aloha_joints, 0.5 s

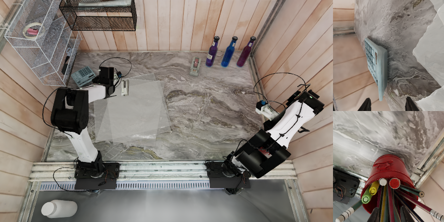R joints -49 73 68 -85 0 -77, 128 -453 167, 1 1 -100, 45 -89 0, 23. L joints -7 107 59 1 -36 58, 456 352 73, 62 52 -59, -46 -37 -81, 40. Camera -165 -12 924, 46 -1 -89, -1 -100 0
[-0.123, 1.870, 1.022, 0.022, -0.629, 1.016, 0.42, -0.862, 1.280, 1.193, -1.476, -0.008, -1.336, 0.24]

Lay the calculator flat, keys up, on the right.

[0.028, 1.998, 1.096, 0.131, -0.544, 1.126, 0.40, -0.862, 1.280, 1.192, -1.475, -0.009, -1.340, 0.23]
